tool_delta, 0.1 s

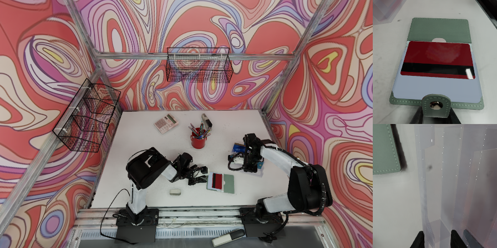R 344 829 354, 2 100 0, 26 0 97, 27. L 110 875 309, 86 51 -9, -9 -2 -100, 21. Camera 888, 0 77 63, 100 -1 0

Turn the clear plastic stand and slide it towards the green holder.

R499484501501501500501 L500500500500500500493
